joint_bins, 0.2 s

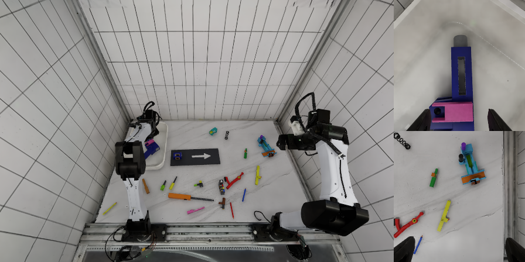R joints -16 81 94 -76 -8 -13, 311 -367 290, 47 1 -88, 0 -100 -1, 93. L joints 2 125 102 -42 -19 -36, 520 369 96, 41 33 -85, 65 -76 1, 53. Camera -120 61 893, 65 0 -76, 0 -100 0

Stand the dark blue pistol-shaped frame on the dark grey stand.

128 128 128 128 128 128 255 129 136 136 127 128 127 147
